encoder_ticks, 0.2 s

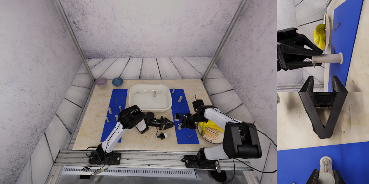R joints 2 82 44 -49 -28 -81, 225 -221 59, 5 46 -88, 99 -11 -1, 19. L joints -50 138 55 80 44 90, 229 -152 49, -8 -100 -5, -3 5 -100, 25. Camera -157 50 862, 65 6 -76, 4 -100 -4
2066,2977,2548,1495,1733,1132,19,1482,3622,2672,2958,2547,3070,25

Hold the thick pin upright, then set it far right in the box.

2050,2980,2579,1450,1704,1106,8,1507,3508,2534,2993,2526,3077,17
